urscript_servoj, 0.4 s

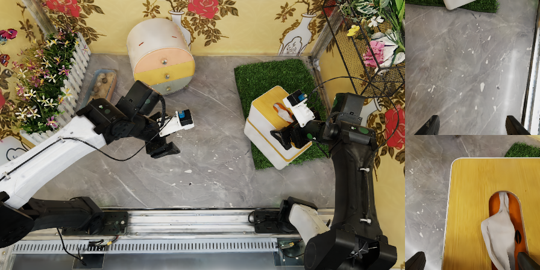R joints -18 58 53 -55 -36 -44, 256 -287 213, 57 43 -71, 60 -80 -1, 93. L joints -42 77 69 -54 20 31, 203 48 214, 12 -55 -83, -98 -21 0, 64. Camera -103 -20 846, 46 -2 -89, -1 -100 2
servoj([-0.3130, 1.0184, 0.9251, -0.9528, -0.6222, -0.7676]) # right
rq_move(3) # right
servoj([-0.7375, 1.3380, 1.2086, -0.9427, 0.3428, 0.5491]) # left
rq_move(82) # left

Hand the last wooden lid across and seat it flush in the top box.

servoj([-0.3077, 1.0113, 1.0049, -1.0312, -0.6157, -0.7587]) # right
rq_move(1) # right
